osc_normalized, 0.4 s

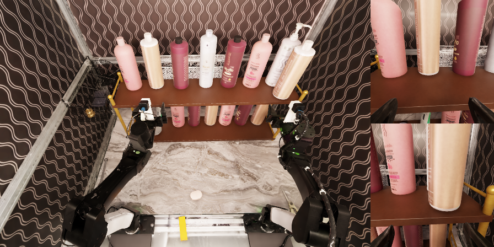R 403 -372 357, 99 -2 15, -3 -100 1, 92. L 402 199 382, 99 -5 13, -6 -100 2, 92. Camera -122 51 907, 63 1 -78, -1 -100 -2

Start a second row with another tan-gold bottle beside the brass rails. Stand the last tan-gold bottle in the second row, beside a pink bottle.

[0.011, -0.180, 0.514, 0.003, -0.018, 0.023, -0.99, 0.322, 0.062, 0.462, -0.009, -0.016, 0.030, -1.00]
